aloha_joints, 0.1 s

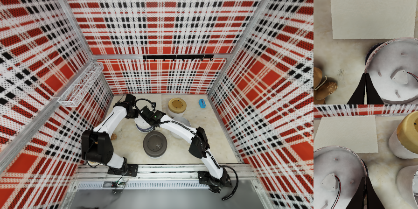R joints 60 135 127 -55 33 47, 361 125 143, 65 4 -76, 5 -100 -1, 4. L joints -4 90 71 -52 -2 -7, 354 286 142, 34 2 -94, 6 -100 0, 3. Camera -49 62 796, 64 6 -77, 8 -100 -1
[-0.072, 1.565, 1.245, -0.900, -0.043, -0.119, 0.03, 1.045, 2.355, 2.209, -0.960, 0.569, 0.828, 0.04]

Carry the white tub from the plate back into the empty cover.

[-0.075, 1.554, 1.273, -0.932, -0.039, -0.113, 0.00, 1.045, 2.343, 2.226, -0.989, 0.577, 0.823, 0.00]
